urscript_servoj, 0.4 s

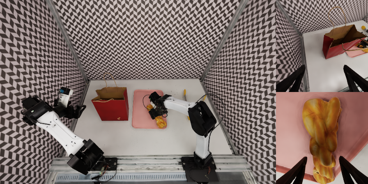R joints 36 113 79 -47 2 11, 323 -76 32, 14 6 -99, 41 -91 1, 81. L joints 54 71 86 -83 51 62, 238 405 320, 76 -26 -60, -32 -95 2, 93. Camera -131 62 879, 63 1 -78, -1 -100 -1
servoj([0.6308, 1.9636, 1.3712, -0.8197, 0.0368, 0.1952]) # right
rq_move(34) # right
servoj([0.9376, 1.2445, 1.5066, -1.4559, 0.8930, 1.0822]) # left
rq_move(1) # left

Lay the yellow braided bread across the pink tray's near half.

servoj([0.6296, 1.9875, 1.3503, -0.7683, 0.0381, 0.1962]) # right
rq_move(37) # right
rq_move(0) # left
